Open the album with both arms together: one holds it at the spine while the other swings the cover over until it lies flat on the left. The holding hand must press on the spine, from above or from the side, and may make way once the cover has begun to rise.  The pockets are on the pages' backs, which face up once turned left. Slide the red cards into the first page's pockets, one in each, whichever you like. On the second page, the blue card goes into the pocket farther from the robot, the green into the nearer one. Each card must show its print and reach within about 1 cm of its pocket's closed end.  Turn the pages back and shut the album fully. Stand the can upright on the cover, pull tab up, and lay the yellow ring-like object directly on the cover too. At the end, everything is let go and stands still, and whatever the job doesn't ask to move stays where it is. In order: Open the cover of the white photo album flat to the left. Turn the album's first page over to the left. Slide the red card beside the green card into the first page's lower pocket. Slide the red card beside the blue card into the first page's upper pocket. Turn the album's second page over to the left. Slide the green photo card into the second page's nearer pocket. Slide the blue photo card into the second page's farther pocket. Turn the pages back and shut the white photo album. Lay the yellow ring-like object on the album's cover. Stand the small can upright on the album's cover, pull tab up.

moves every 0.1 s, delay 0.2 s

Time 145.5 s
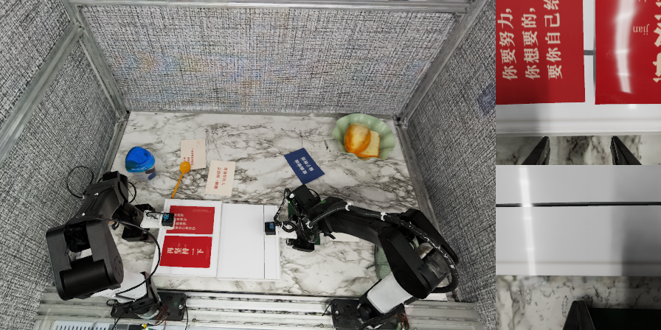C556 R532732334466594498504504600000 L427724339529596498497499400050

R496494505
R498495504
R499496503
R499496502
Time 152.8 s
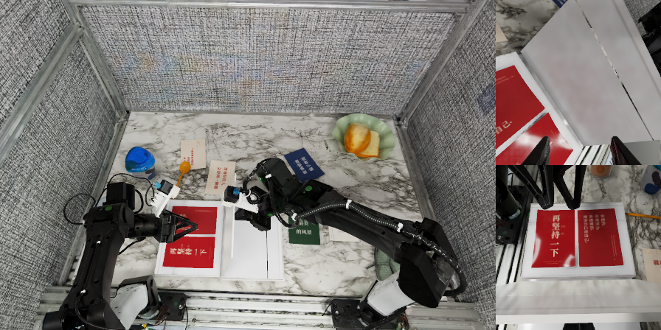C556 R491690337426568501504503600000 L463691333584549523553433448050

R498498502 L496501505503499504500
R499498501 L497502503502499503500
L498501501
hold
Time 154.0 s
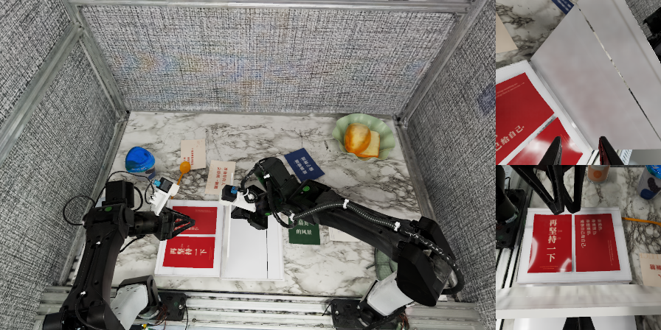C556 R488689338424565503504501600000 L462692336582551527556438445021

R464501499498500511500
R471501499499500509500
R467503500499500507500
R464501502500500507500
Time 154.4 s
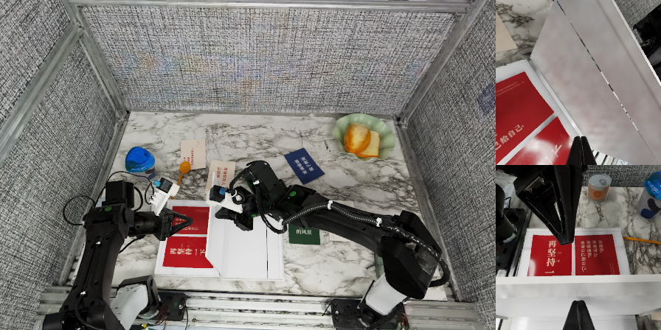C556 R478691338419558502503501600000 L462692335582551527556438445000

R470499503501501506500
R498500503504500499500 L490506501503504503500
R526498504507499492500 L479513502506508507500
R535497505508499489500 L476515502508510508500
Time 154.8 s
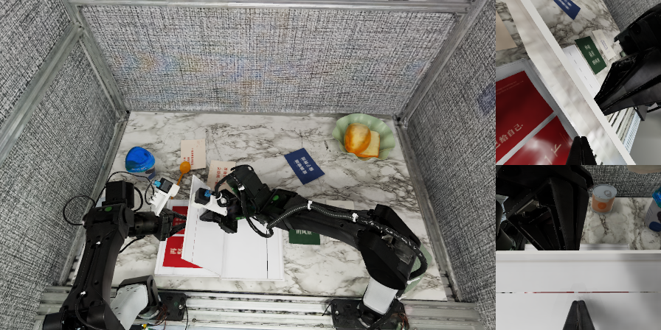C556 R468693337416555501502502600000 L462692335582551526556438445000

R545496503510497486500 L476519499510514510500
R551498503511497484500 L478520495513516511500
R549502502510497484500 L479517495513516511500
R552507501510496483500 L480520496512517511500
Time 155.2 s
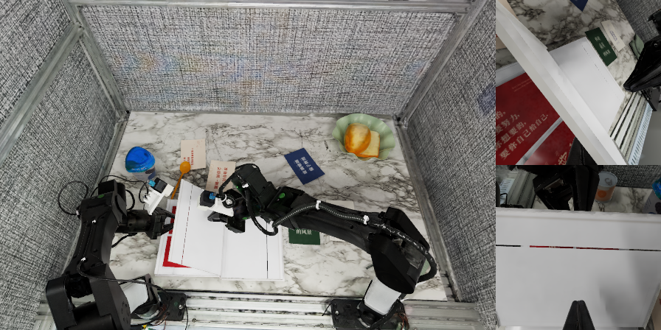C556 R476692337422562503500496600000 L454697338580555523557443440000

R555512499510496481500 L481521496512518512500
R551513498509496482500 L484519497510515510500
R554517496509496481500 L484519497510515510500
R557520495509495479500 L484520498510516511500
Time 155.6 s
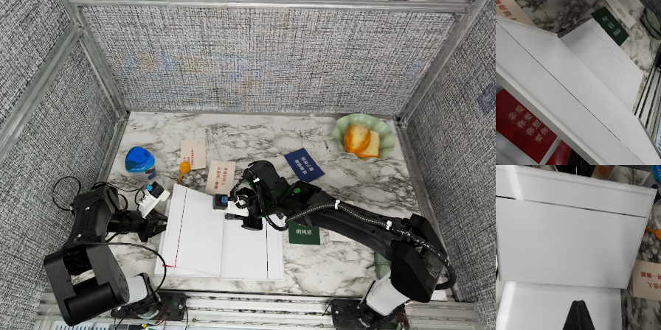C556 R488691338431572507496486599000 L447704338577561519553456428000

R554521496508496480500 L485519499510515510500
R556520496508496480500 L485518499510515510500
R557520495509496479500 L484518500510516510500
R555519495508496480500 L486516500508515509500
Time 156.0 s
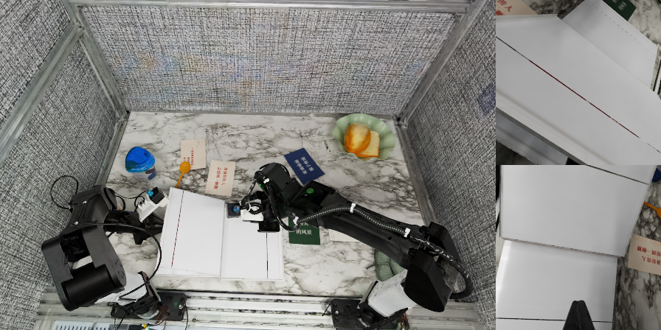C556 R500694337442581512489478597000 L442710338573566514546467418000

R556518495508496480500 L486516500508515509500
R558518496508496479500 L486515499507515510500
R555518495507497480500 L487514499506513509500
R556518495507496480500 L486511498506512509500
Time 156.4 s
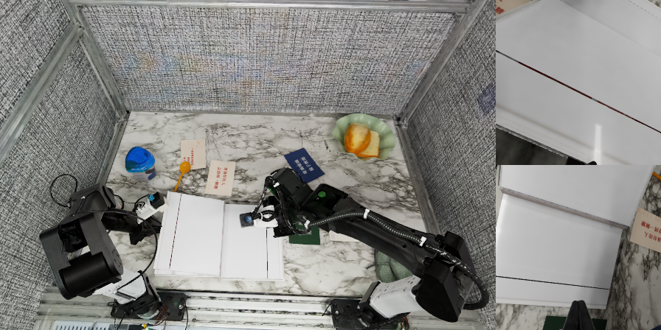C556 R512697336455588517482472594000 L438715338569572511537477410000

R555518495507496480500 L486508498505511509500
R554517495507496481500 L486506498504510508500
R541513495504497485500 L491504498502508505500
R537512495503497486500 L493499496501505504500
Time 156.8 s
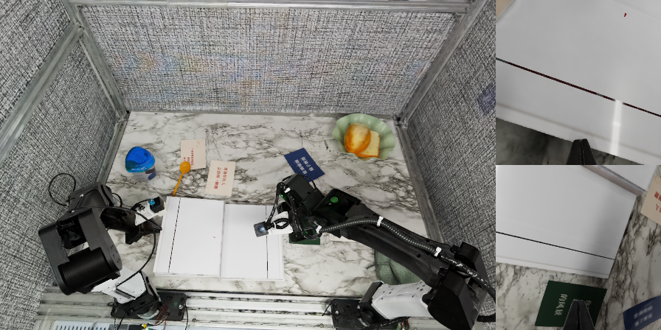C556 R525700335468592524474468591000 L434718339563577509529487405000

R534512495503498487500 L494494495501503503500
R534513494502498487500 L494491496501502502500
R532512493502499489500 L495489495501502502500
R529510494501499490500 L498489494
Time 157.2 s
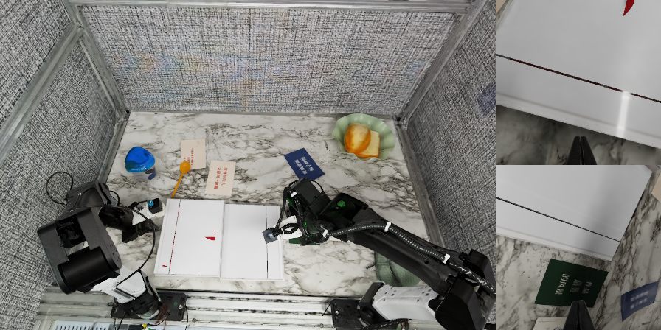C556 R532701335477593528469465589000 L431718340559580509526491404000

R528511494500499490500 L500491493
R526510494500499491500 L500491493499501500500
R525511494500499491500 L500492493
R525510493500499491500 L500491493500501500500
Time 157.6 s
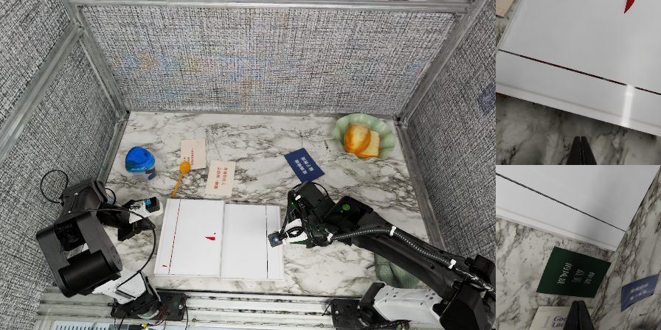C556 R536702335481593531466464587000 L429715340557582510525494403000

R523509494499499492500 L500492494
R520509494498500493500 L502494494
R518509493498500494500 L503496494
R516509492498500495500 L503497494
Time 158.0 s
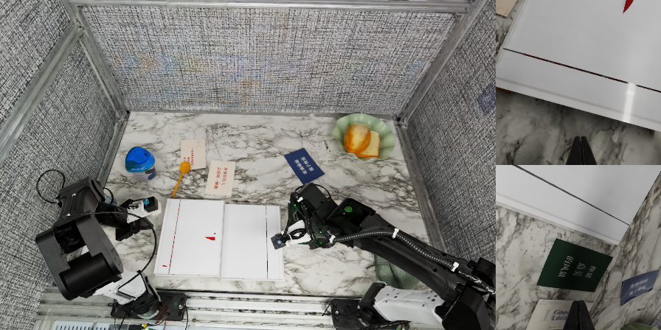C556 R539702335484593532464464586000 L428714340556582511526495403000

R516509492497500495500 L503497494
R515508493497500495500 L503497494
R512506494498500496500 L503497495
R508504496499500497500 L502498497
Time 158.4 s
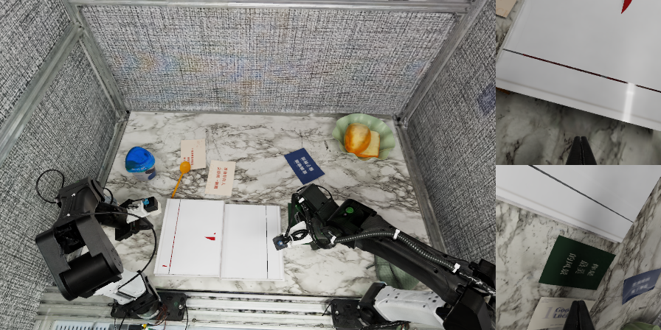C556 R540703334485594532463465586000 L428713340556582510525495403000

R505502497 L501499498
hold
hold
hold
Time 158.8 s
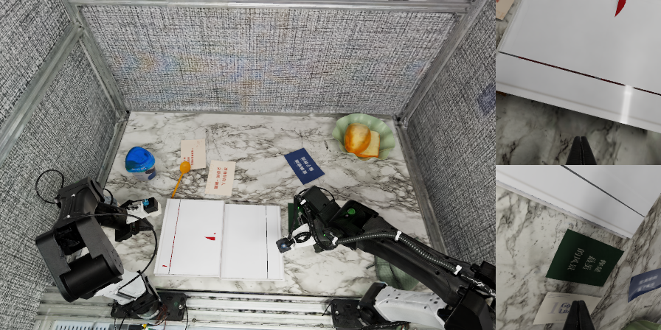C556 R543704333488594531462467587000 L428713338557582509524494403000

hold
R500502501499502500540 L503486502500501500500
R500504501499504500540 L506471503
R500506501498505500526 L508459503501503500500
R500506501498505500500 L509468499
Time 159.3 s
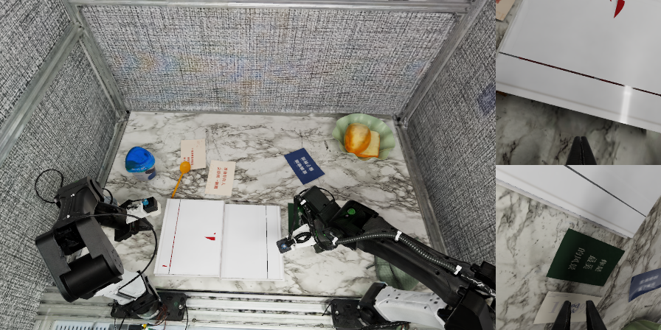C556 R543704333489595531462467587026 L428711339557582510524495403000

R500507501498506500500 L524481500497502497500
R500508501498507500500 L537492502496501496500
R500509501498508500500 L546493508497501497500
R499508502498507500500 L534495509498498497500
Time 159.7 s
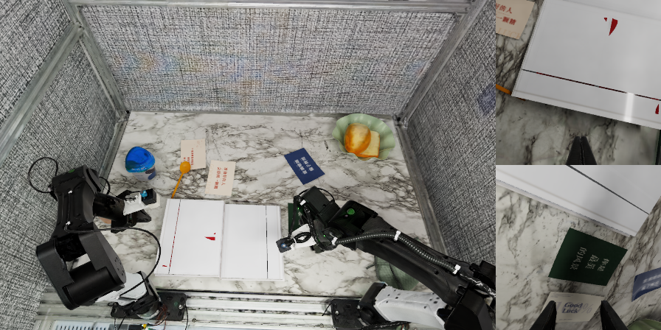C556 R544705333490595530465468588038 L431701341555583509520498402000

R498508502499507500500 L534498512498496496500
R498508503499507500500 L536501515498496496500
R498509503499508500500 L544501517500497496500
R497508503499507501500 L535500515500497496500
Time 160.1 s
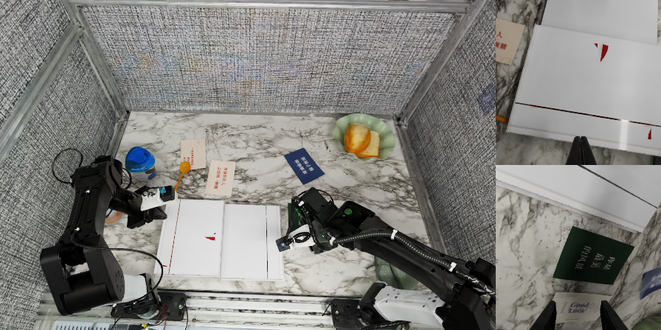C556 R545707332493595529470470591038 L444699342555583505515496401000

R496507503499507501500 L534500516500495496500
R496507503499507501500 L537500518500496496500
R496507503499508501500 L544500520501497496500
R497506502499506501500 L536500518501497496500
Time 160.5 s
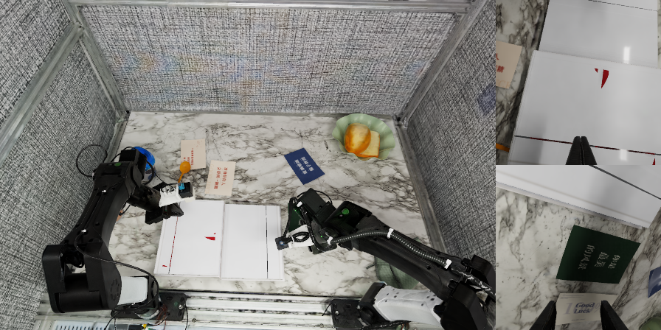C556 R545709332494596528474472592038 L454699344555583503513495401000

R497506502499507501500 L535500521501496496500
R497507502499507501500 L538501523501497496500
R497508502499508500500 L545501525502498497500
R497507502499506500500 L536499523503498497500
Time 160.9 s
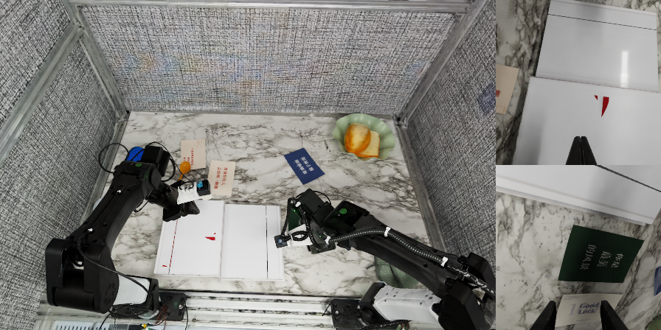C556 R545710332496596527479472594038 L465699346556583501511494401000

R497507502499506500500 L535500525503497498500
R496507502499507501500 L537501526503497498500
R496508502499508501500 L544503528504498498500
R496507502499506501500 L537502523504498498500
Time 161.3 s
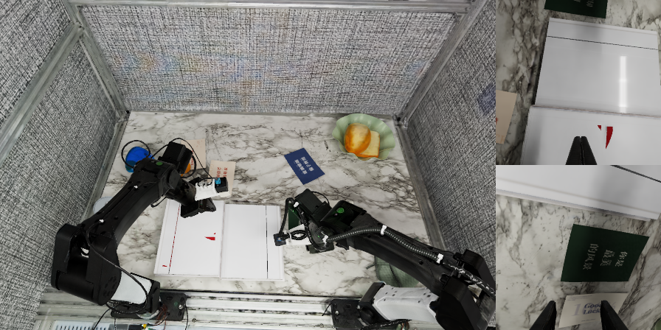C556 R546711333498596526485474595038 L478700349557582499509493401000

R497508502499506500500 L536503525504497498500
R497508502499507500500 L539503526504498498500
R497509501499507500500 L546505527504499497500
R497507501499506500500 L538504523504499497500
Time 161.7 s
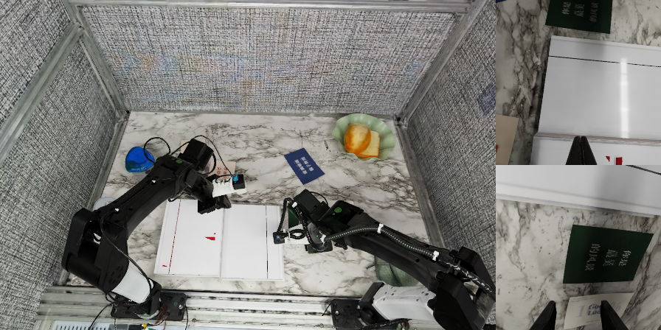C556 R546713333499597525489475596038 L488701352557582499507493400000

R496507501499506500500 L538505523504498497500
R496508501499507500500 L540505524504498497500
R496509502499507501500 L548507525505500497500
R496507502499506501500 L540507521504499497500
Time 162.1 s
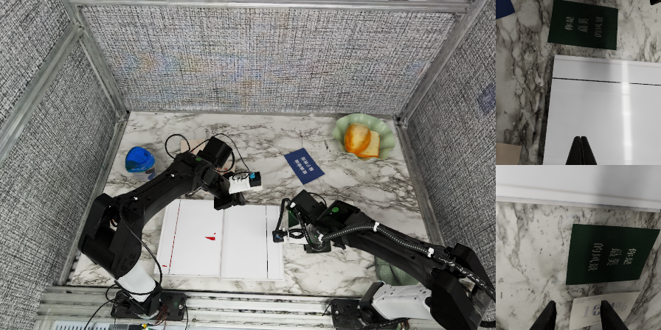C556 R546714333501597524494476597038 L499703355557582498505493400000

R496508501499505501500 L539508521504499497500
R496509501499505500500 L541508522504499497500
R496511501499505500500 L548510524504500497500
R496510501500504500500 L540509520504500497500
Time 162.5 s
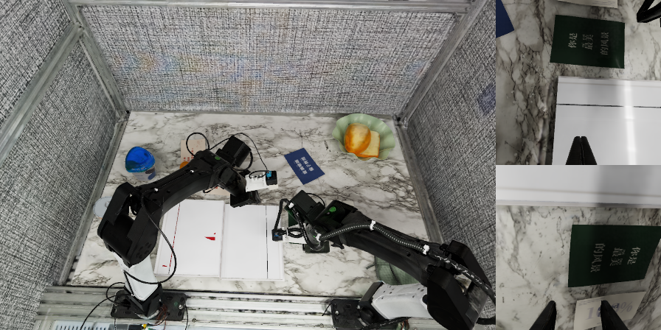C556 R546716333502597523499477597038 L510706358557582497503494400000

R496510501500503501500 L539509519504499497500
R496510502 L541510520504499497500
R495511502 L549511523504500496500
R495509502 L541511518504500496500
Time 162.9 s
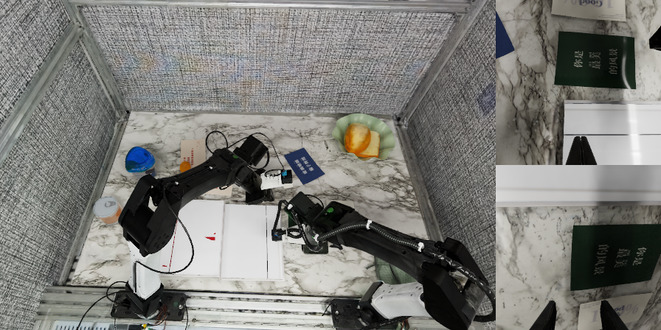C556 R546718333503597523501477597038 L520709362557582496501495400000

R495510502 L540512517503500497500
R495512502 L541511518503500497500
R496513501 L544510519503500497500
R496513502 L537519513
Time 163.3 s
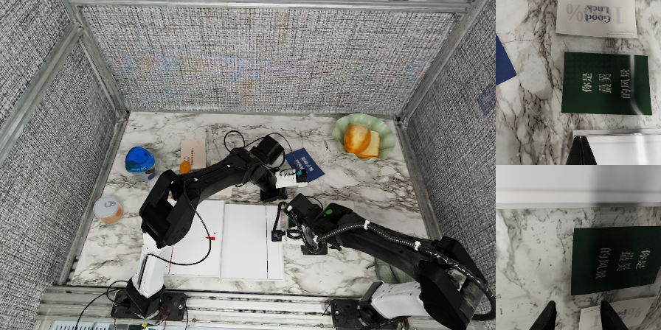C556 R546720333503597523501477597038 L532712366558581496498496400000

R495512502 L529524508
R494511503 L523526507501499499500
R495509502 L520520508
R495508502 L517516508503499497500
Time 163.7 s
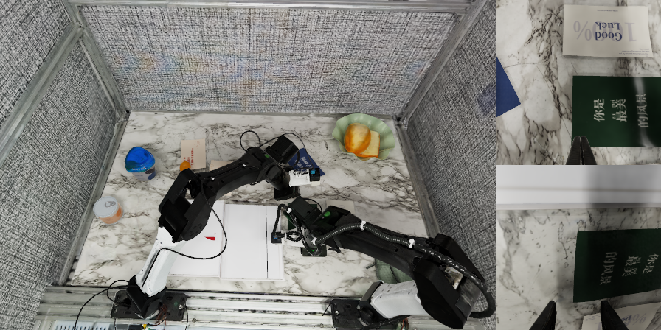C556 R546724333503597523501477597038 L541717368558581495497497400000

R495508501 L515512508503499496500
R496508501 L513513507503499496500
R496508501 L512515506503499496500
R496507501 L511518504502499497500
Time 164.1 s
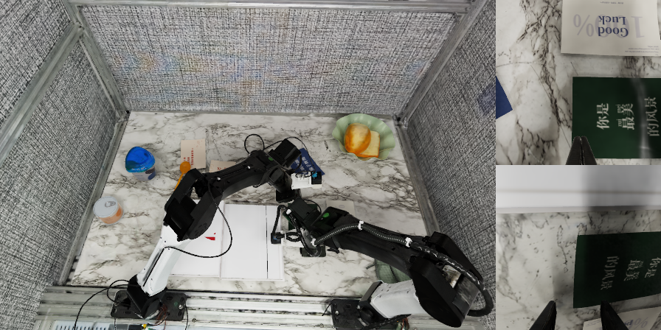C556 R546725333503597523501477597038 L543721369558581495496497400000

R496507501 L509521503
R496507501 L508523502
R497507500 L508522501
R497506501 L508518501
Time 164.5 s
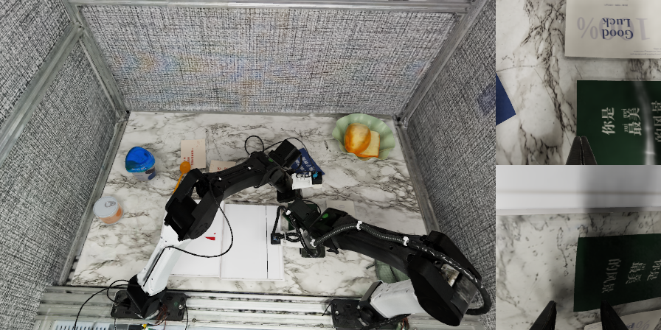C556 R546726333503597523501477597038 L544723369559581496496498400000

R497505500 L508515501
R496504500 L508513501
R496504500 L508513501
R497504500 L507513500
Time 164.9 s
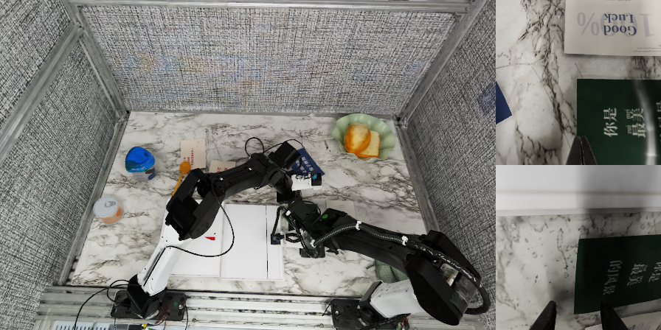C556 R546727333503597523501477597038 L544724370559581496496498400000

R497503500 L506512500
R497502500 L505507501
R498501500 L504501503
L502497503
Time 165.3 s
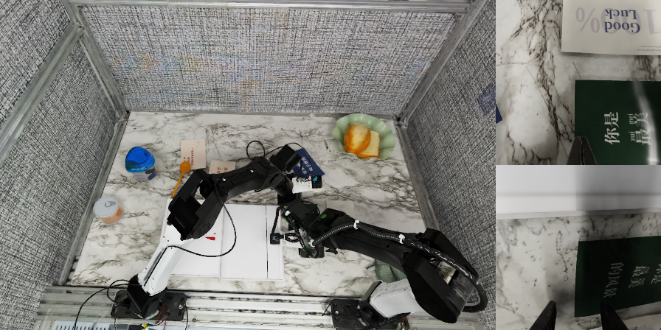C556 R546728333503597523503477597038 L545727369559581496497498400000

L501497502
L500498501
hold
hold
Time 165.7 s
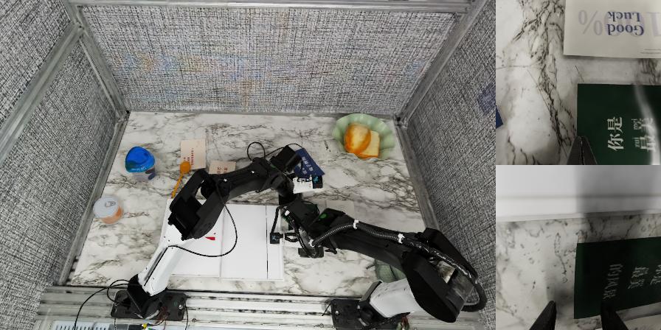C556 R546728333503597523503477597038 L546728369560580497497498400000

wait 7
R500500503 L502499504
R500500506500501500500 L504498508
R500500509 L507498511
R499498513501502500500 L508501512
R498500512 L504511507
R497502511 L500518502
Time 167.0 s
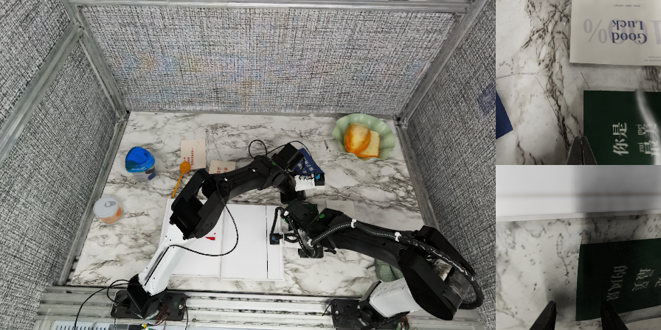C556 R546729333505598521503478598038 L549726372561579498497500400000

R497503509 L499520499
R498504508 L499519499
R500505506 L500517500
R501505504 L499516500
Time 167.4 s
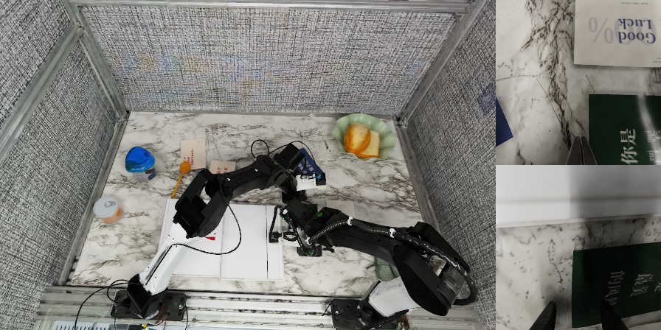C556 R545730335504597522504478597038 L549728372560580497497499400000

R502505504 L500513498
R502504504 L499511496
R502505503 L499509495
R503505503 L499507495
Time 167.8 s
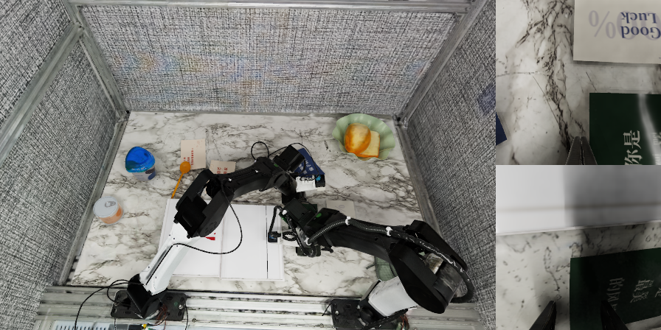C556 R545732335504597523504477597038 L549731372560580497497499400000

R503504503 L500503495
R503504502 L500502493
R503504503 L499502491
R503504503 L499502489
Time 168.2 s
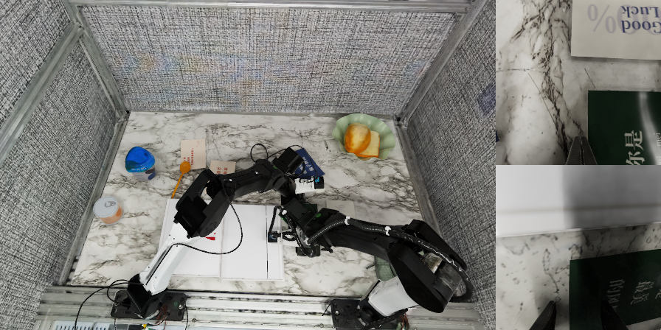C556 R545732336503597523504477597038 L548732372561579498497499400000

R503504503 L499502487
R503504502 L498502486
R503504503 L498502488
R503504503 L497502490
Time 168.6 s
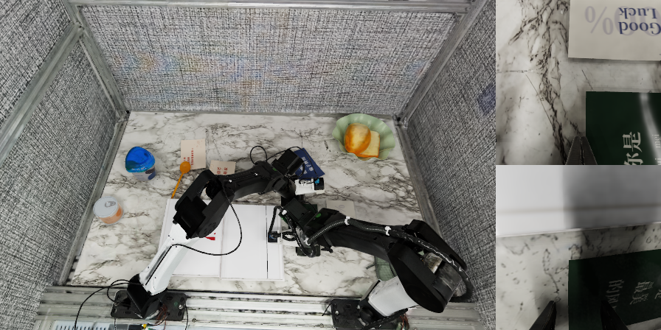C556 R545732336503597523504477597038 L549732370562579498497500400000

R503504502 L497502491
R503504503 L497502492
R503504503 L497502492498500502500
R503504503 L497502492498500502500
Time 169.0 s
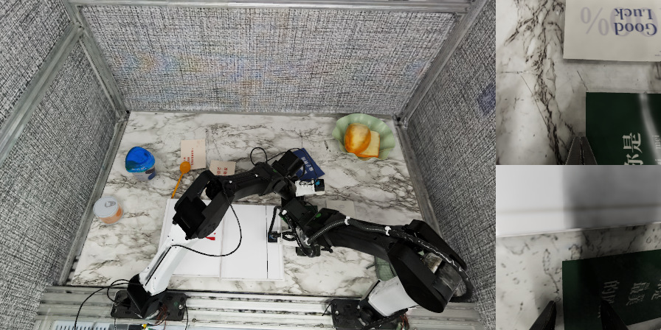C556 R545732336503597523504477597038 L549732370562579498497500400000

R503504502 L497502493
R503504503 L497502494
R503504503 L497502497
R503504502 L497502498
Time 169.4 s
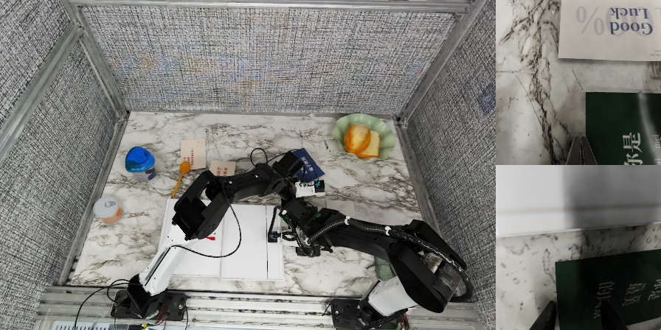C556 R545732336503597523504477597038 L549732369561579498497500400000

R503504503 L498502499
R503504502 L498502498
R503504503 L498502499
R503504503 L498502499
R503504502 L498502499
R503504502 L498502499
R503504502
R503504503
R503504503
R503505502 L499501495
R503505502 L499500490
R503504503 L500500490
R503504505 L502500491
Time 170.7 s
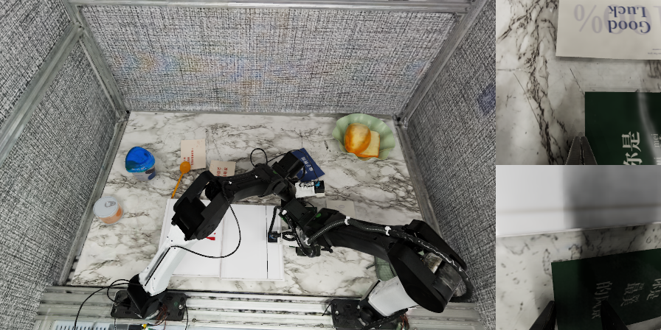C556 R545732336503597523504477597038 L548732368561579498498500400000

R503501507 L504500491
R503497509 L505500491
R503491510499501500500 L505501492
R503485511 L505500493
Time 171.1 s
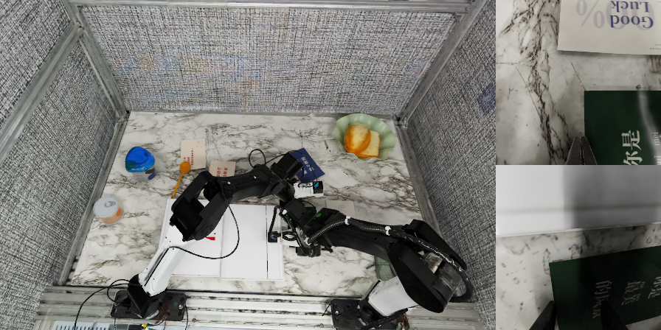C556 R545732336503597522504478597038 L547732368560580500499501400000

R501475513 L505501494
R498468515503500502500 L505501496
R498464518505500502500 L505502497
R498463521507500503500 L505502498
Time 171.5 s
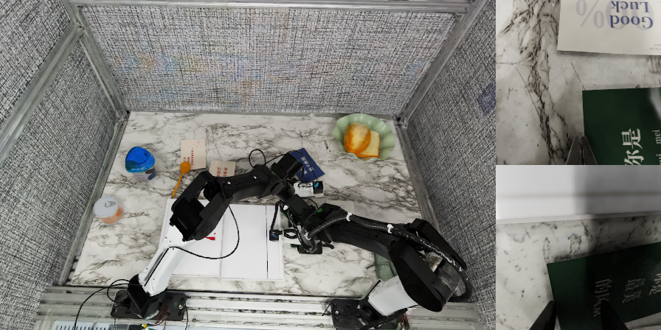C556 R546730336505598518504482598038 L547732368560580500499501400000

R498466522508500503500 L505502498
R498472524514500504500 L505502498
R497476525519500506500 L505503498
R497480524525500507500 L505503498
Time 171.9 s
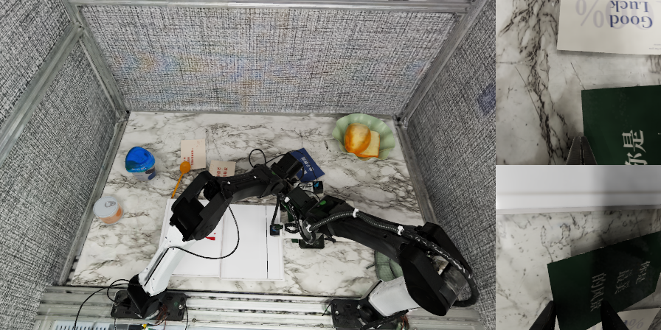C556 R546723337504598518503482598038 L547732368560580500499500400000

R498485522529499507500 L505503498
R497486519532499507500 L504504499
R495484516534498507500 L504504500
R493482515534498508500 L502504501
